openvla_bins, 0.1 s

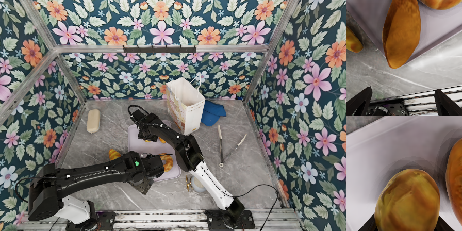R -143 131 1015, -9 40 91, 98 19 1, 61. L -164 293 772, -18 47 87, 85 52 -11, 88. Camera 893, 0 -63 -77

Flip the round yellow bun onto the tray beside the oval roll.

128 128 128 128 128 128 151 128 128 128 128 128 128 237
